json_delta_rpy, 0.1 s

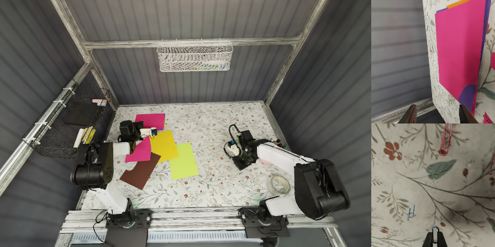R 239 -246 36, 10 7 -99, 46 -89 -1, 7. L 478 306 101, 88 -10 -46, -45 5 -89, 46. Camera -79 23 821, 62 2 -79, -1 -100 -3

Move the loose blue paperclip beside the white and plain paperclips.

{"right": {"position": {"x": 0.0, "y": -3.7, "z": -3.1}, "rotation": {"roll": 0.0, "pitch": 0.1, "yaw": -1.9}, "grip": 0.06}}
